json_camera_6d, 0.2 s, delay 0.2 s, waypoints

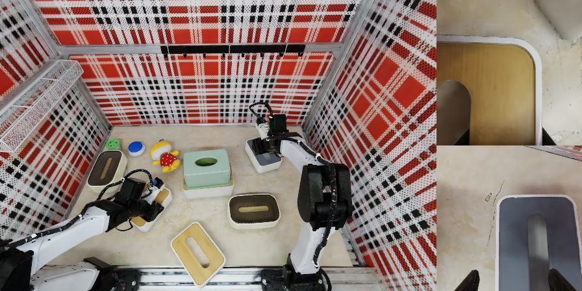R 191 0 866, -17 7 98, 95 -24 18, 63. L -251 245 774, 27 23 94, 85 40 -34, 46. Camera 795, -1 -64 -77
{"right": {"position": [0.191, 0.000, 0.866], "rotation": [-0.253, -0.967, 0.022, 0.952, -0.245, 0.185], "gripper": 0.063}, "left": {"position": [-0.251, 0.245, 0.774], "rotation": [0.448, -0.890, 0.089, 0.854, 0.396, -0.338], "gripper": 0.046}}

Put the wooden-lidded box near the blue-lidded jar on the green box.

{"right": {"position": [0.191, -0.001, 0.866], "rotation": [-0.250, -0.968, 0.016, 0.952, -0.242, 0.189], "gripper": 0.064}, "left": {"position": [-0.251, 0.206, 0.728], "rotation": [0.451, -0.888, 0.084, 0.852, 0.401, -0.337], "gripper": 0.001}}
